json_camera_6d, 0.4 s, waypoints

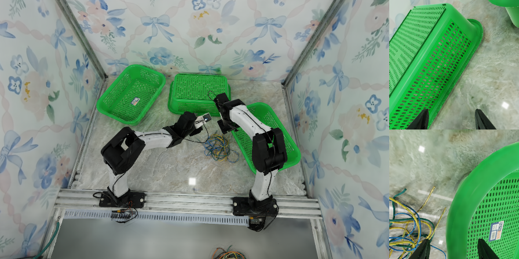R 183 -6 1026, 21 30 93, 90 -42 -7, 50. L 17 -52 1036, 45 -39 81, 47 87 15, 51. Camera 998, 2 -46 -89
{"right": {"position": [0.183, -0.006, 1.026], "rotation": [-0.371, -0.855, 0.363, 0.905, -0.421, -0.066], "gripper": 0.050}, "left": {"position": [0.017, -0.052, 1.036], "rotation": [0.759, -0.312, -0.571, 0.473, 0.868, 0.153], "gripper": 0.051}}

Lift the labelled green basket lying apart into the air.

{"right": {"position": [0.186, -0.005, 1.030], "rotation": [-0.374, -0.854, 0.362, 0.906, -0.419, -0.053], "gripper": 0.052}, "left": {"position": [0.018, -0.053, 1.035], "rotation": [0.761, -0.311, -0.569, 0.471, 0.868, 0.155], "gripper": 0.052}}
